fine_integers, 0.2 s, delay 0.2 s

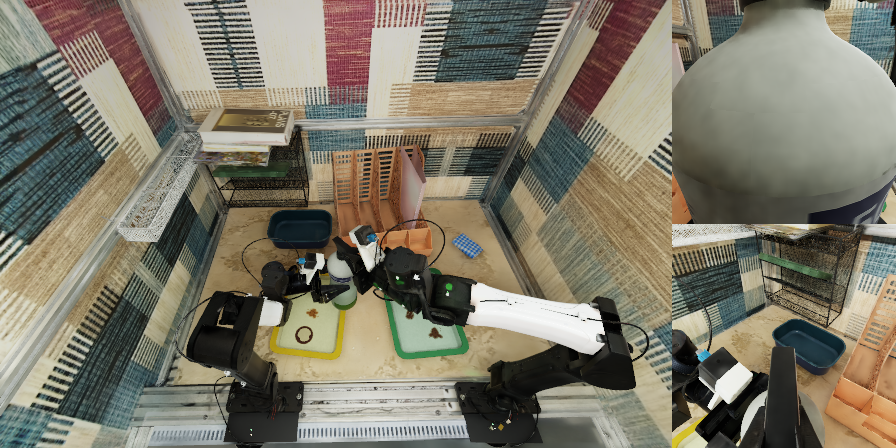R 233 78 335, 73 64 -25, 66 -75 1, 16. L 253 97 202, 14 -99 5, -99 -14 -1, 66. Camera -160 91 882, 66 3 -75, 1 -100 -3
23259,7797,33523,-20540,-7792,-15888,1628,25288,9695,20159,12701,-11126,13410,6630

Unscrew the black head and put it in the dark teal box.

22570,7917,33786,-17233,-11173,-13614,0,25227,9685,20120,12681,-11161,13381,2598
